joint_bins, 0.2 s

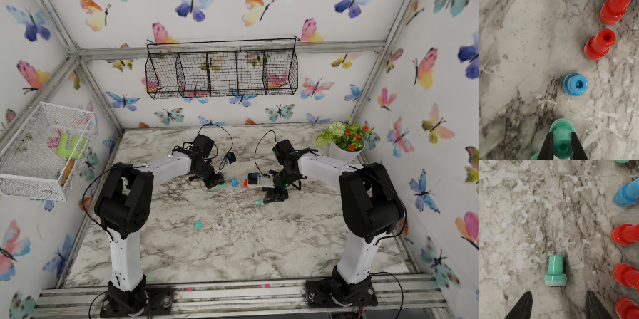R joints 21 107 70 -44 -25 -67, 316 -109 62, 0 46 -89, 100 -2 -1, 48. L joints -25 118 83 -32 18 35, 396 60 51, 20 -43 -88, -90 -43 0, 16. Camera -101 -6 808, 62 -1 -78, -4 -100 -1

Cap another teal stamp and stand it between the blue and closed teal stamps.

129 129 128 129 128 129 131 128 130 126 131 128 129 0
